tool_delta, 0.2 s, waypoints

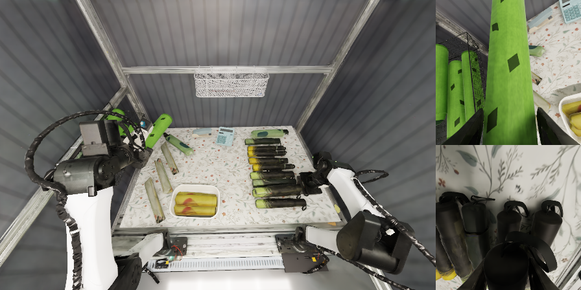R 412 696 282, -5 99 10, 8 11 -99, 41. L -283 401 316, -10 65 75, 86 43 -26, 54. Camera 795, -1 77 63, 100 1 0

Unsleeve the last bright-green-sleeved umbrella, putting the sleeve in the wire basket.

R497545490493498503459 L471452502515483490460
